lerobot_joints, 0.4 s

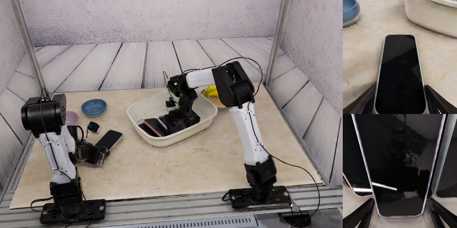R joints 30 124 94 -57 -10 4, 355 -75 41, -4 17 -98, 43 -89 -17, 86. L joints 7 90 9 39 30 23, 288 255 19, 70 -42 -58, -50 -86 2, 75. Camera -614 38 865, 79 -6 -60, -9 -100 -1
{"right_j1.pos": 29.8, "right_j2.pos": 124.5, "right_j3.pos": 93.9, "right_j4.pos": -57.3, "right_j5.pos": -9.6, "right_j6.pos": 4.0, "right_grip.pos": 99, "left_j1.pos": 7.2, "left_j2.pos": 90.1, "left_j3.pos": 8.8, "left_j4.pos": 39.2, "left_j5.pos": 30.0, "left_j6.pos": 22.6, "left_grip.pos": 86}

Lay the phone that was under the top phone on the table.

{"right_j1.pos": 29.8, "right_j2.pos": 124.5, "right_j3.pos": 93.9, "right_j4.pos": -57.3, "right_j5.pos": -9.8, "right_j6.pos": 3.9, "right_grip.pos": 39, "left_j1.pos": 7.2, "left_j2.pos": 90.3, "left_j3.pos": 8.8, "left_j4.pos": 39.4, "left_j5.pos": 30.0, "left_j6.pos": 22.7, "left_grip.pos": 100}
